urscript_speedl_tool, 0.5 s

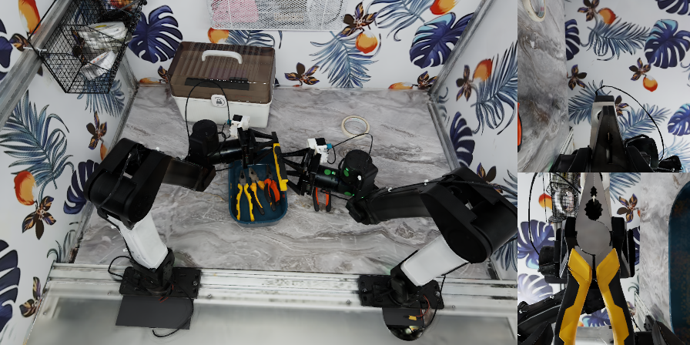R 52 651 436, -94 3 33, 2 100 -4, 72. L 29 648 508, 97 4 25, 3 -100 3, 23. Camera 834, -1 84 54, 100 1 0

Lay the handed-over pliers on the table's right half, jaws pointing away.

speedl(in_tool([0.000, 0.000, -0.002, -0.01, 0.00, 0.00]), a=5) # right
rq_move(88) # right
speedl(in_tool([0.000, 0.000, 0.001, 0.00, 0.00, 0.00]), a=5) # left
rq_move(255) # left
